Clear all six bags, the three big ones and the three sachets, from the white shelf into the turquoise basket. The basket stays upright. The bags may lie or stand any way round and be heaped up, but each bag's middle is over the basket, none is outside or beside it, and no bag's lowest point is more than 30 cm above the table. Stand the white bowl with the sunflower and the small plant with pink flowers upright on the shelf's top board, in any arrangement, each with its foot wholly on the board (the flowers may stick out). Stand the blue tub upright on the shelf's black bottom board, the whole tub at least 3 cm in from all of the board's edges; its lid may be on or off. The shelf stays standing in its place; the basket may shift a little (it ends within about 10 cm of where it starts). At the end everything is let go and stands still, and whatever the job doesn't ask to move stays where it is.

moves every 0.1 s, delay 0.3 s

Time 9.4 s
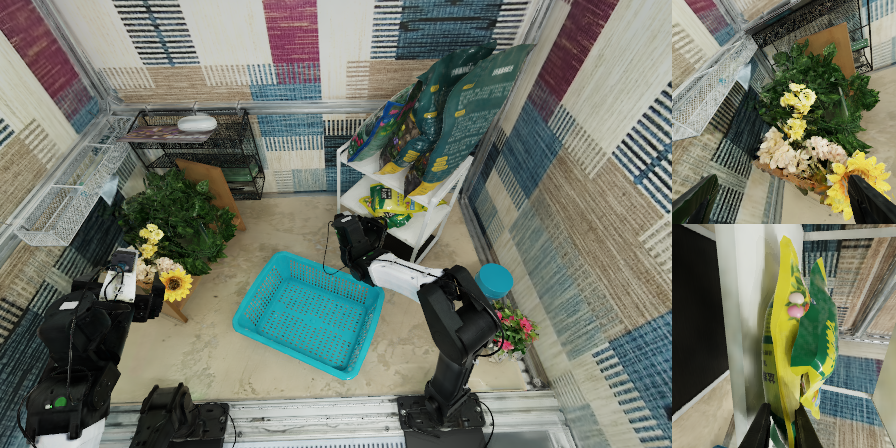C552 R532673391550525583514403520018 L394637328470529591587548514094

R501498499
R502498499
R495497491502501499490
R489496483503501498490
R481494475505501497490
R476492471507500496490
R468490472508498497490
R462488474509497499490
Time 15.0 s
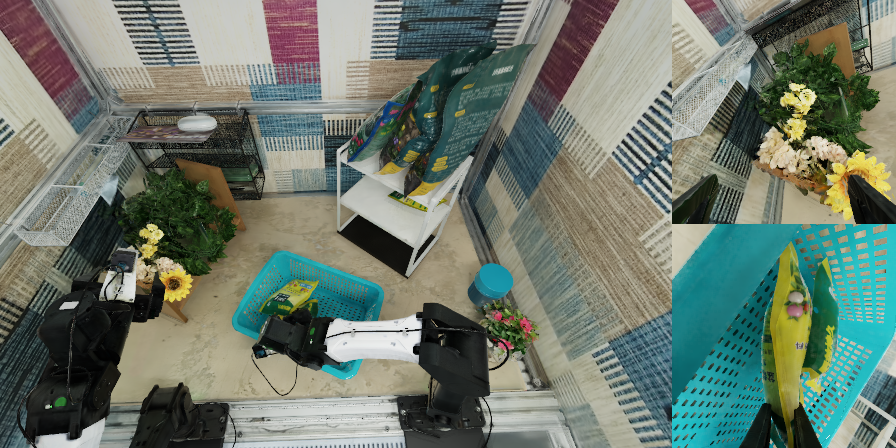C552 R473699326478576561470435570017 L394637328470529591587548514094

R493496501500500503490
R495496500
R496497500
R496497501
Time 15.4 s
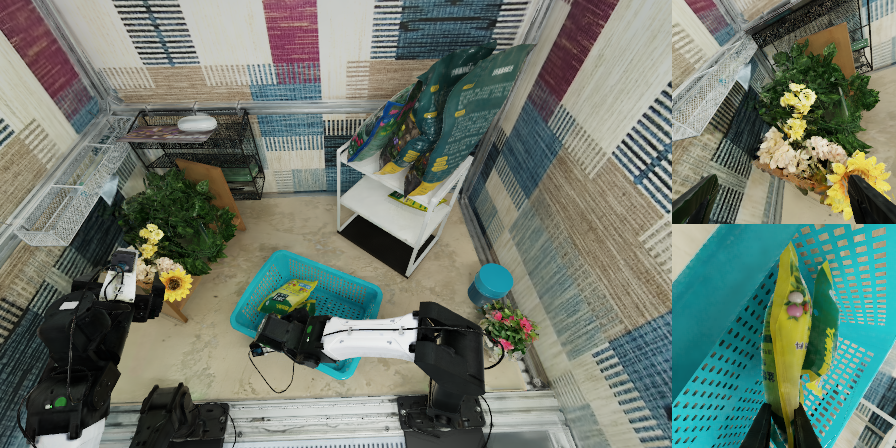C552 R471699327477577560472436571017 L394637328470529591587548514094

R497498501
R497498501
R498498501
hold
hold
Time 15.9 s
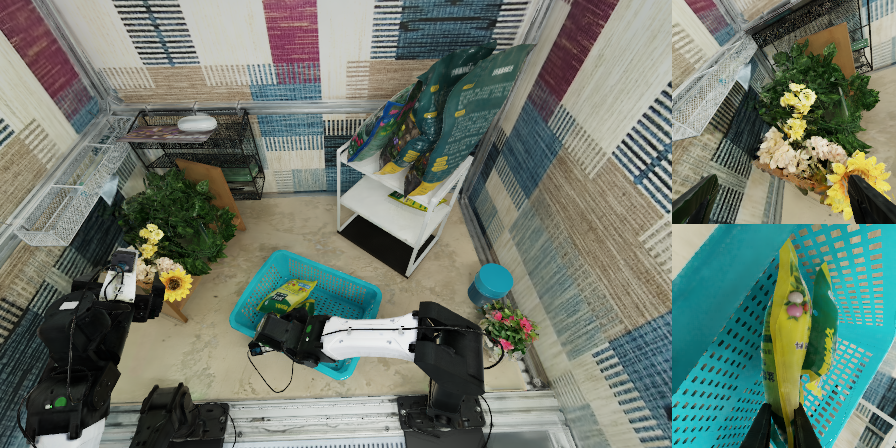C552 R470698327476577560473436571017 L394637328470529591587548514094

hold
hold
hold
R500498499500500500527
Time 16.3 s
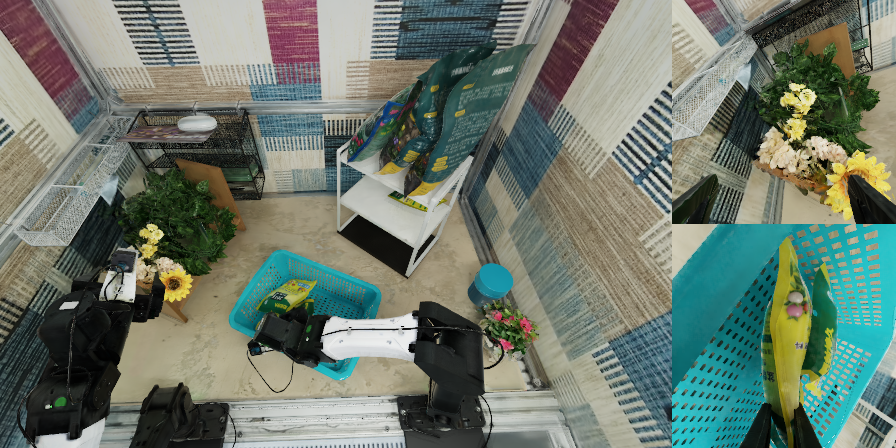C552 R470698327476576560473435571017 L394637328470529591587548514094

R501497498500500500527
R503491495501500500524
R510489491501500498500
R516474482503501498500
R522459475505501498500
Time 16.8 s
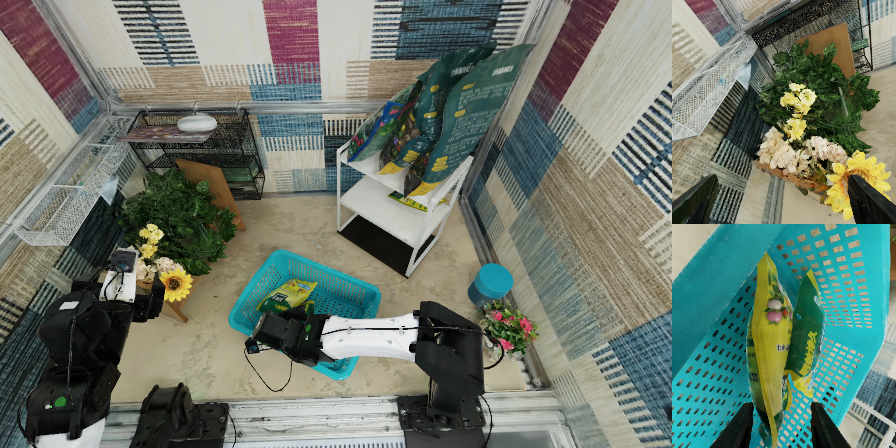C552 R468696327473575561476434571043 L394637328470529591587548514094

R534450472508507495500
R548454471508513491500
R561466478509520485500
R570475486509524482500
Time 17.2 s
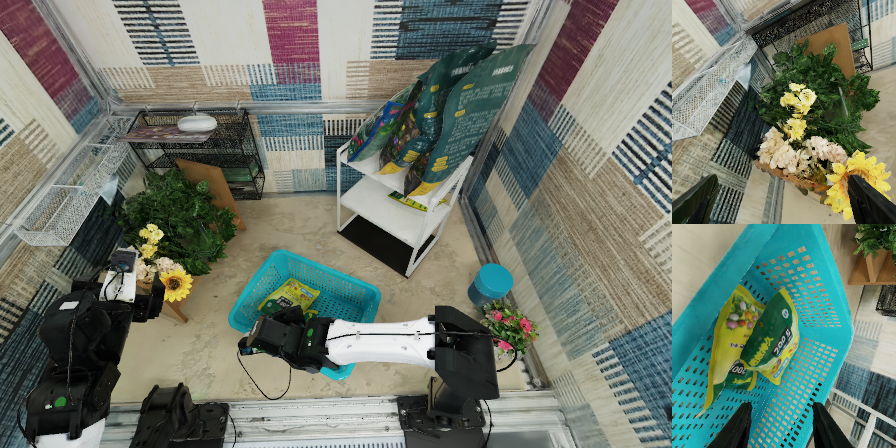C552 R467678321467566567486426566044 L394637328470529591587548514094

R574485503510526480500
R574492516511526480500
R562503517509519479500
R556509523508517479500
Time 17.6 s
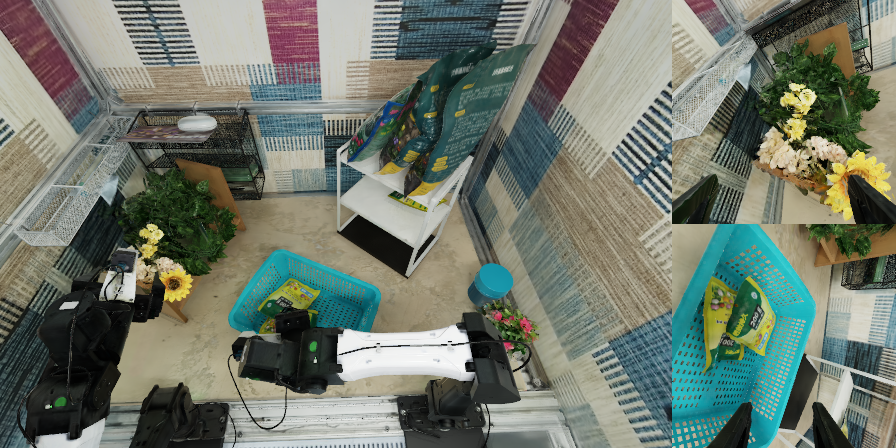C552 R475664316478561576499422562044 L394637328470529591587548514094

R551510529507516481500
R550510533507516482500
R549511534507515482506
R548513532507514481506
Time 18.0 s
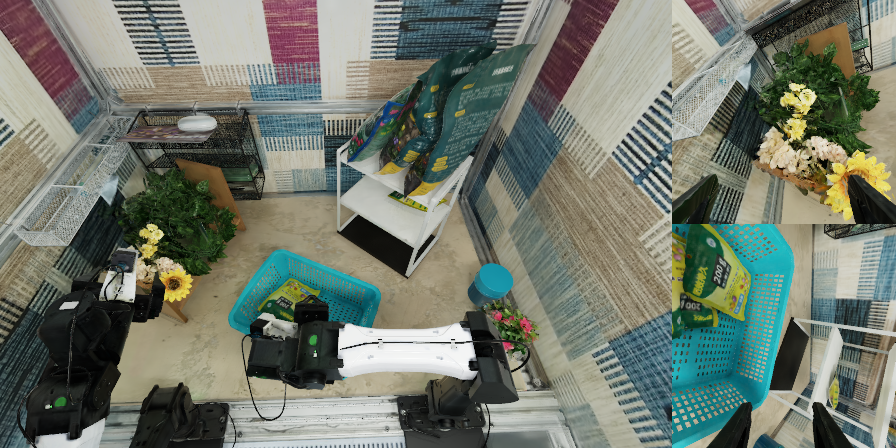C552 R487662324497555583509417555045 L394637328470529591587548514094

R546513531506514481500
R544511531506514482500
R543511532506514483500
R542513530505514482500
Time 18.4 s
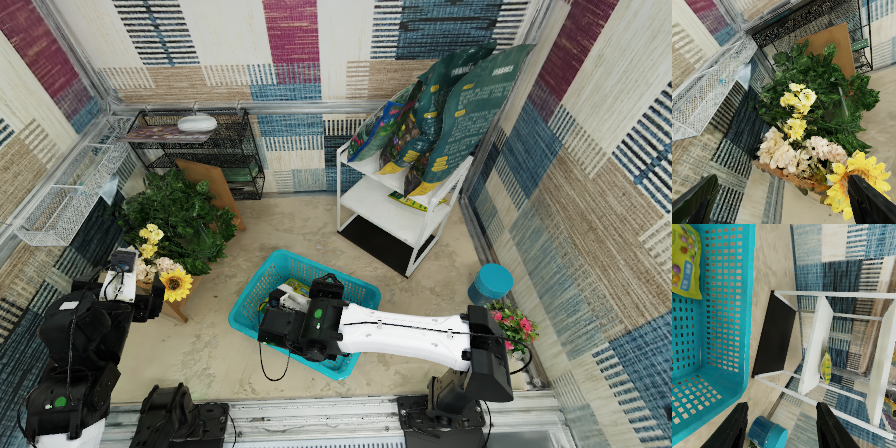C552 R497661337514548587515412546050 L394637328470529591587548514094

R540514530504513482500
R538513530503513482500
R538513529503513482500
R537513529502513483506
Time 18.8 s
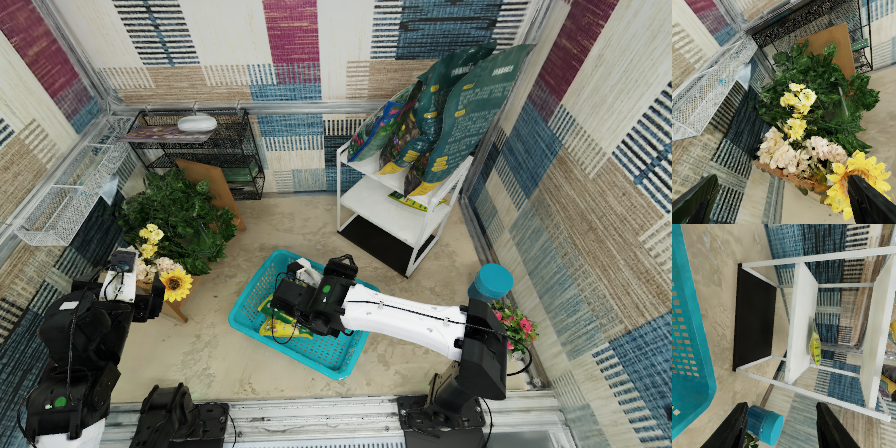C552 R506660349530539587522408534050 L394637328470529591587548514094

R536513528501513483506
R535513528501513483500
R535513528500511484500
R534512528499510485500
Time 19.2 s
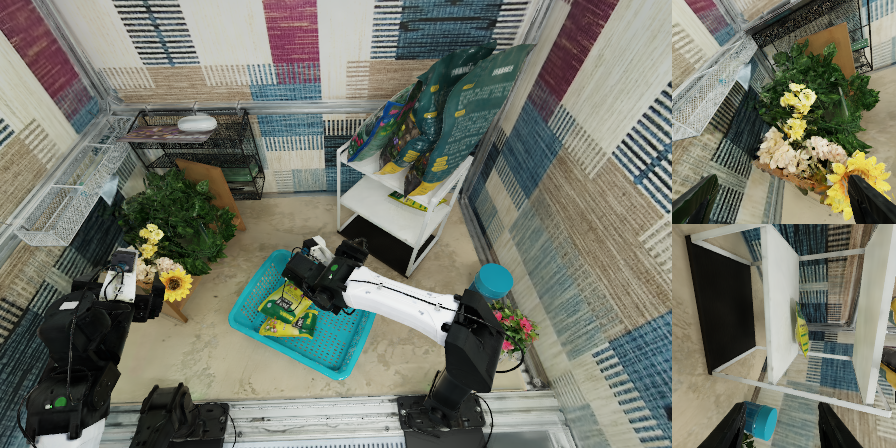C552 R516660361546530584525405521055 L394637328470529591587548514094

R534512527498509486500
R533513528496507486500
R532516528495505487500
R529517526494504487500
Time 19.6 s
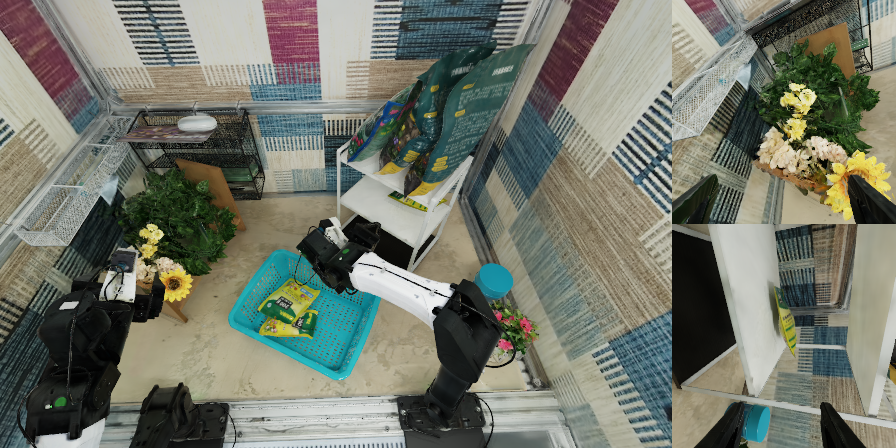C552 R526659373558522578524403510055 L394637328470529591587548514094

R528516526493501489500
R526516528492499490500
R523520526490497491500
R522523527489496491500
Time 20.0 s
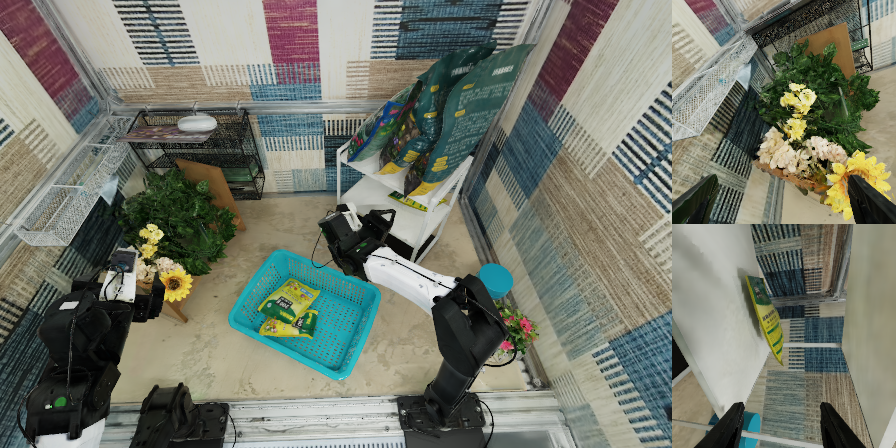C552 R536658383566516574520402503055 L394637328470529591587548514094

R518526526489494492500
R517529524488494492500
R510529516488494493500
R506533512488494493500
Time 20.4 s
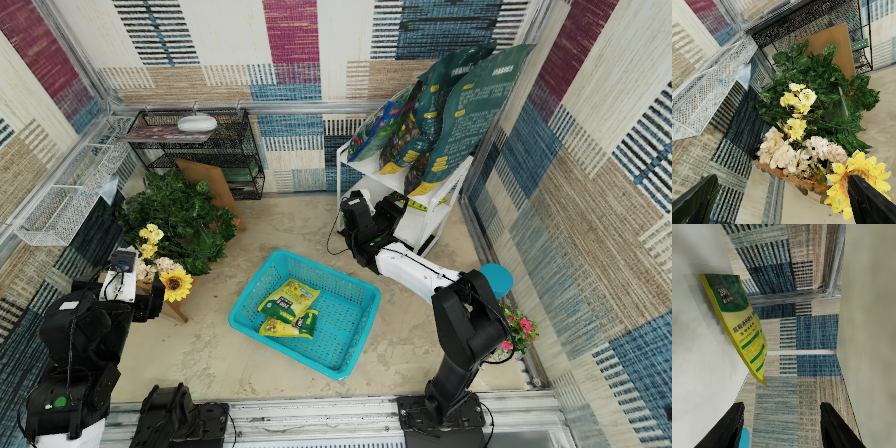C552 R545656392568513572518402500055 L394637328470529591587548514094

R504535510488494494500
R504538509487495494500
R505539507487496494500
R504538505487496494500
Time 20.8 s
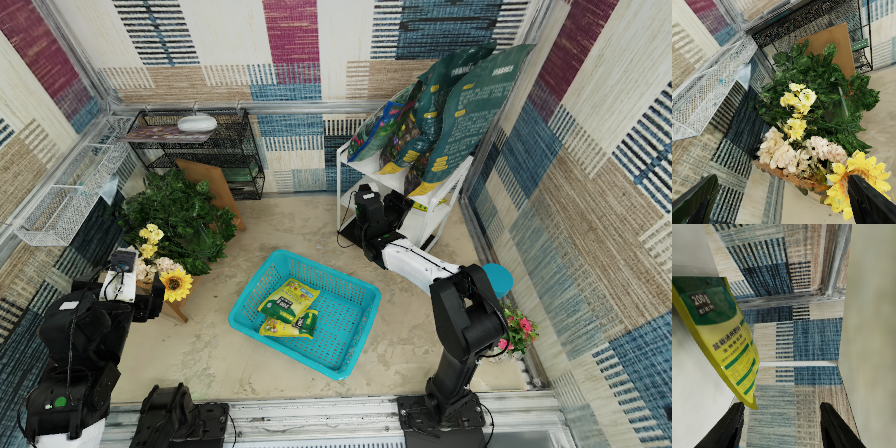C552 R549656397567511573517401499055 L394637328470529591587548514094

R502537504487496494500
R503538503487496494500
R503539503487496494500
R504540503487496494500
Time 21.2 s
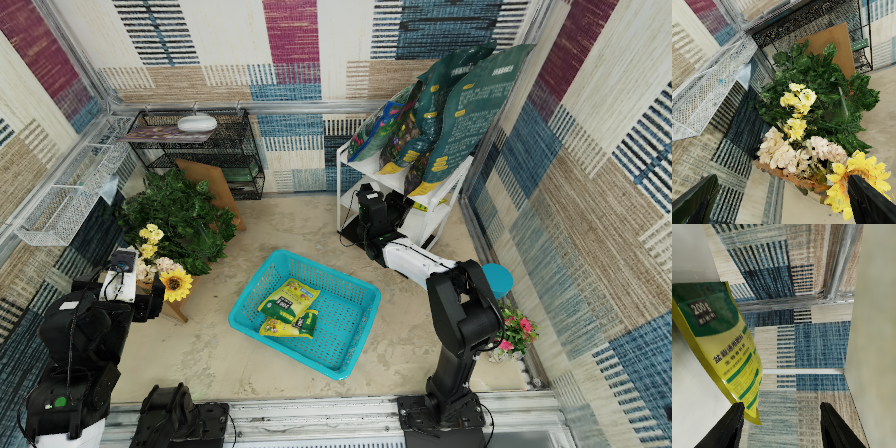C552 R551658400567511573517401499055 L394637328470529591587548514094

R502538501487496494500
R501535500487496494500
R499533498487496495500
R499533498487496495500
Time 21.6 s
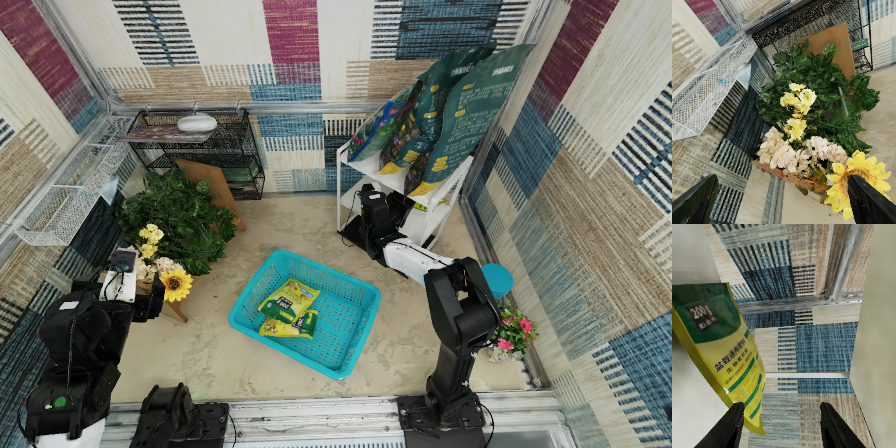C552 R552660401567510573516401499055 L394637328470529591587548514094

R500533498487497495500
R500533497487497495500
R500530497488497495500
R500521498490498496500
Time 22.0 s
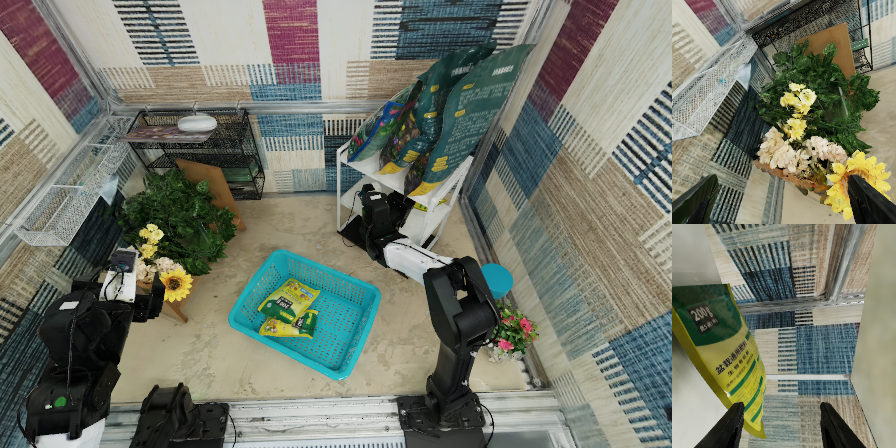C552 R552662401566511574515401501055 L394637328470529591587548514094

R500511499494499498500
R500503500
hold
R500498500
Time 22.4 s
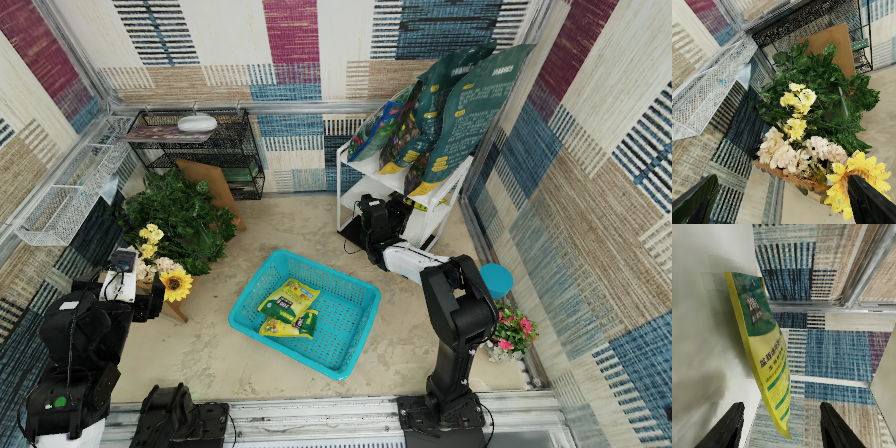C552 R552668401565515574511401511055 L394637328470529591587548514094

R500497500
R500496501
R500496501
R500496501
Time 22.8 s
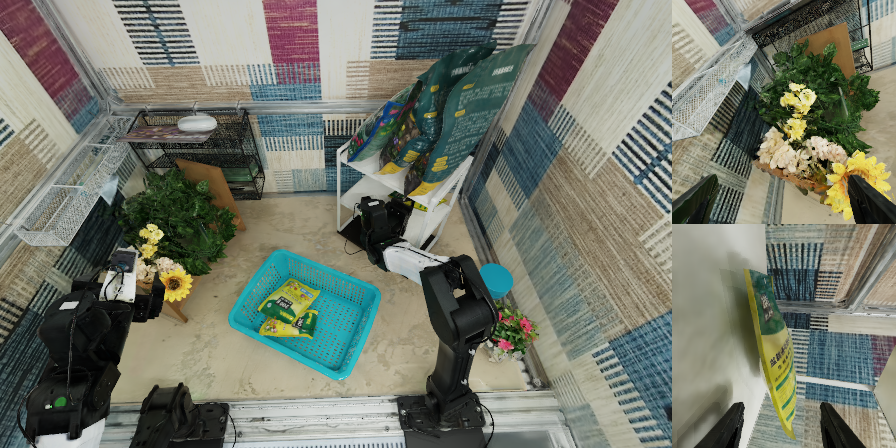C552 R552669401565516574510401512055 L394637328470529591587548514094

R500496501
R500496500
R500497500
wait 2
R503499503
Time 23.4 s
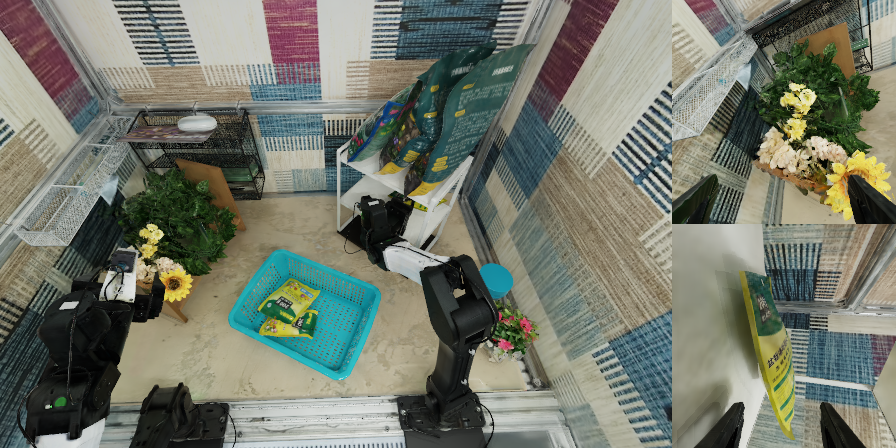C552 R552669401565516574511401511055 L394637328470529591587548514094

R506499506
R509500510
R509502512
R504504509
R502503509
R501501509
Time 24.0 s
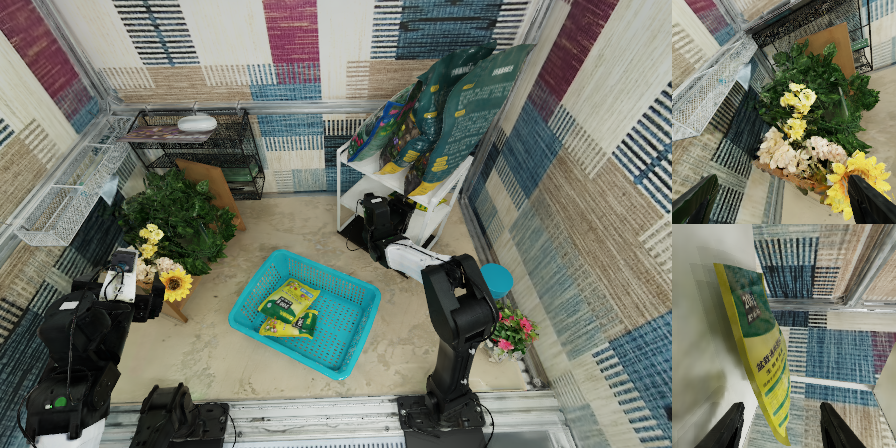C552 R556668403567516573512401510055 L393637328470529591587548514094

R503501510
R504501510
R504501510
R502501509
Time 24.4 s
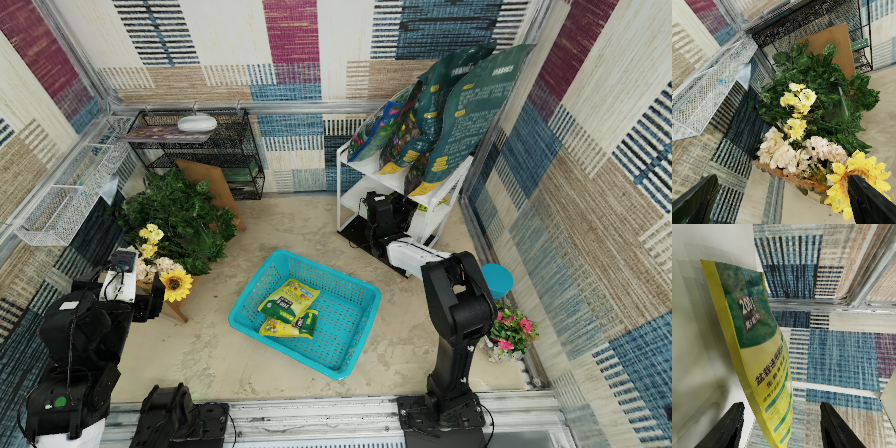C552 R557669405567516573512401511055 L394637328470529591587548514094

R500501507
R499500505
R498500504
R498500504
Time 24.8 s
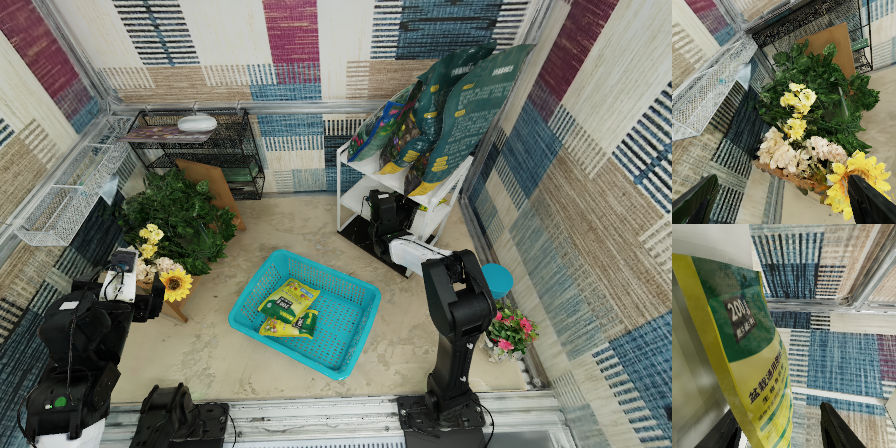C552 R559669406567516573512401511055 L394637328470529591587548514094

R498500504
R498500504
R498500503
R499500502
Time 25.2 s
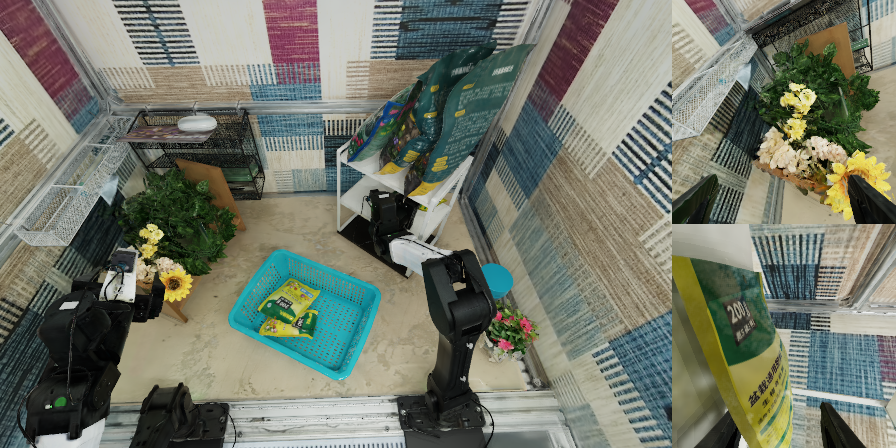C552 R558669407566516573512401511055 L394637328470529591587548514094

hold
hold
hold
hold
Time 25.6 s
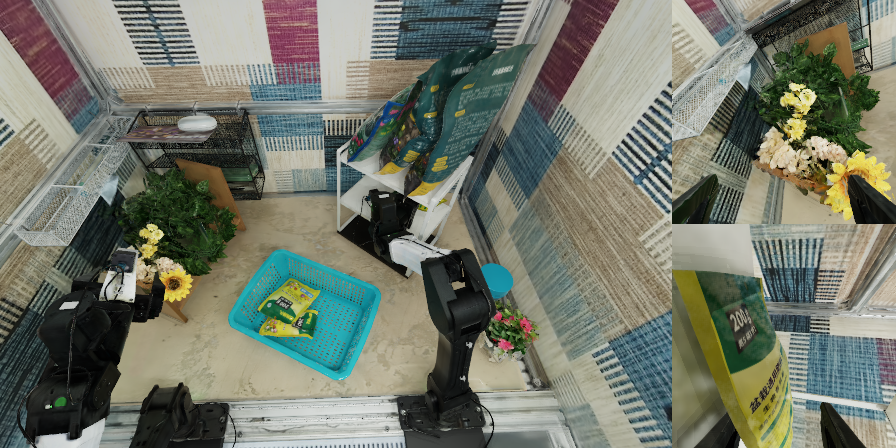C552 R558669407565516574511401511055 L394637328470529591587548514094

R500500500500500500460
R500500500500500500460
R500499499501500500462
R500498499501500500480
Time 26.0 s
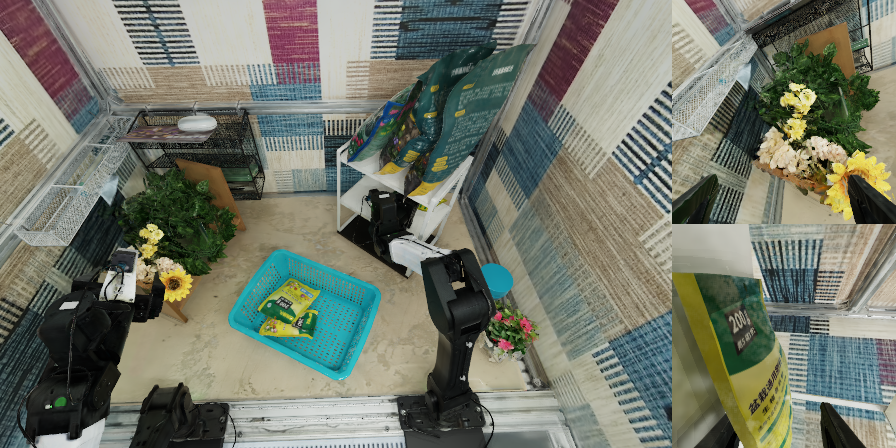C552 R558669408565516574511401511037 L394637328470529591587548514094

R500497498501500500482
R500497498501500500482
R501497498501500500482
R501497498
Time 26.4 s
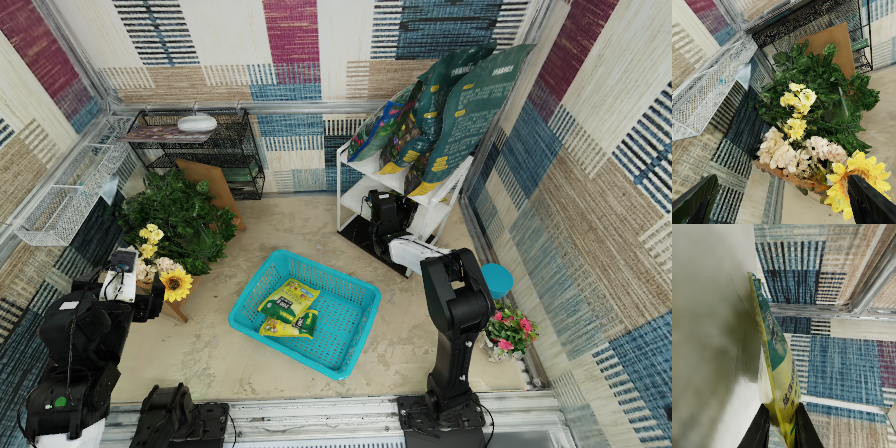C552 R558670408565516574511401512018 L393637328470529591587548514094

R501497499
R501497499
R500497499
R501497499
R500497499
R500497499
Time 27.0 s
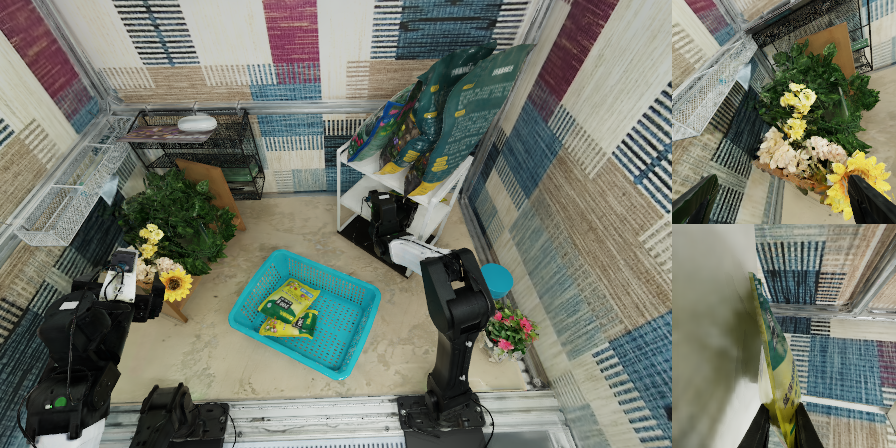C552 R558670408565516574511401512018 L393637328470529591587548514094

R500497499
R500497499
R500497499
R500497499
R500497499
R500497499
R495494493
R490491486
R482489476
R474490469
R474494470
R477498468
R479501466499504500490
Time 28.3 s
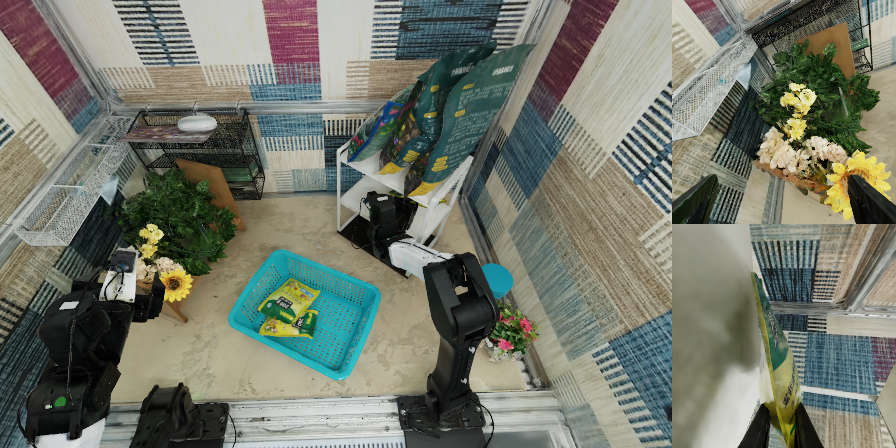C552 R554666402564515575510401511018 L394637328470529591587548514094

R477501463499504500490
R483501471499504500490
R482501472498504500490
R481502471497504500490
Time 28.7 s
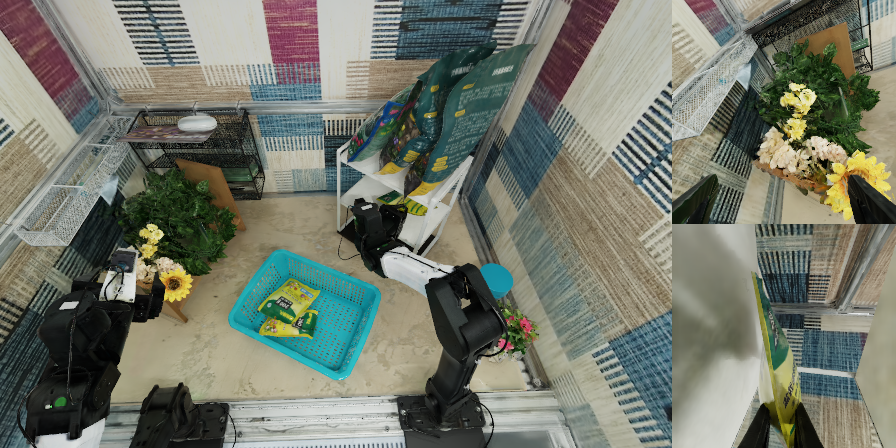C552 R544664392563515577511401511018 L394637328470529591587548514094

R475500468496504500490
R478496475498503500490
R478493477497503502490
R478496477495503501490
